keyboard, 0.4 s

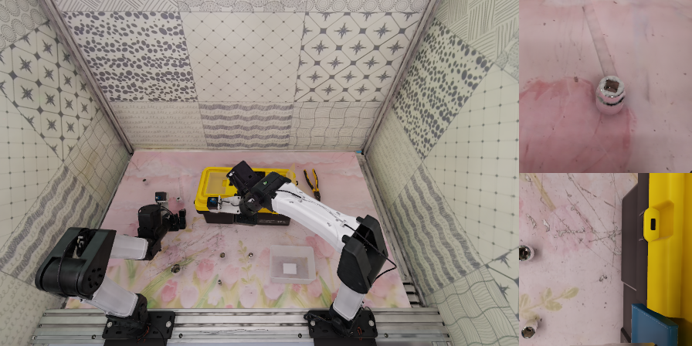R -66 687 410, -39 89 22, 1 -24 97, 46. L -336 829 505, 1 53 85, 100 -3 1, 92. Camera 873, 0 76 65, 100 0 0

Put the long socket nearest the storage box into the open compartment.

R> d31 r17 w29 i2 e2 l5 x46
